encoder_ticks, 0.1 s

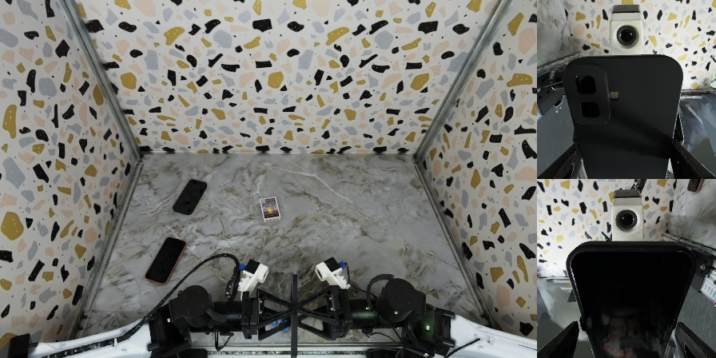R joints 68 37 21 13 -23 90, 46 -14 259, 0 100 -5, -1 -5 -100, 86. L joints -67 38 15 25 22 -91, 46 14 255, 0 -100 3, 0 3 100, 74. Camera -138 62 889, 65 -1 -76, 0 -100 1
2819,2464,2283,2192,1783,3073,86,1281,2477,2217,2331,2297,1009,74

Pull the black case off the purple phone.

2819,2465,2287,2184,1783,3076,86,1281,2478,2218,2338,2297,1008,50
